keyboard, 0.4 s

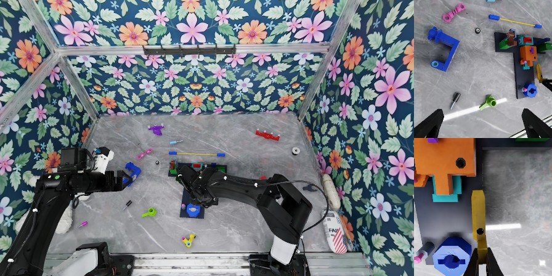R -21 823 341, -1 98 22, 100 2 -5, 9. L -326 703 364, 38 81 45, 92 -36 -13, 91. Camera 883, -1 78 62, 100 1 0

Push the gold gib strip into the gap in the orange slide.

R> a7 f8 w1 x9
